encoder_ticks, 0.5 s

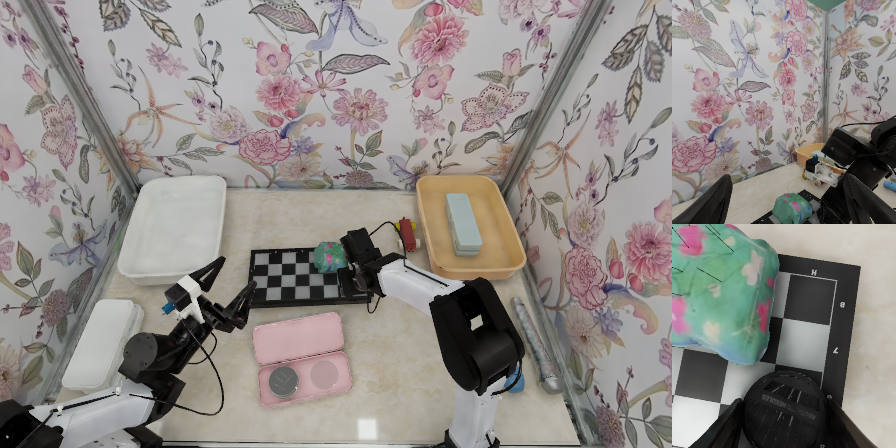R joints 29 108 69 -22 8 14, 398 -111 51, 48 11 -87, 22 -98 0, 60. L joints -28 65 9 78 9 -5, 267 132 276, 74 -57 37, -61 -79 1, 82. Camera -128 -48 898, 64 -1 -77, 0 -100 1
2378,3276,2831,1795,2141,2208,60,1733,2783,2146,2938,2152,1996,82

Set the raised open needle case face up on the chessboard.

2377,3264,2843,1767,2137,2204,71,1749,2779,2144,2936,2158,1994,82
